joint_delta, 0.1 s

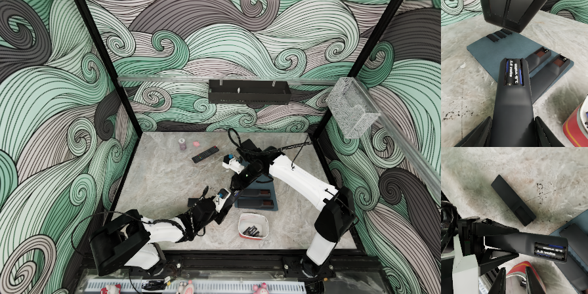R joints 39 103 93 -64 -24 -2, 263 -3 186, -4 47 -88, 69 -62 -37, 22. L joints -53 80 20 32 -8 -4, 232 28 94, 63 -62 -46, -70 -71 0, 44. Camera -119 64 901, 64 -1 -77, 1 -100 2

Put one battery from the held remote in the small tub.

R501503500500510505500 L500499498503498501456
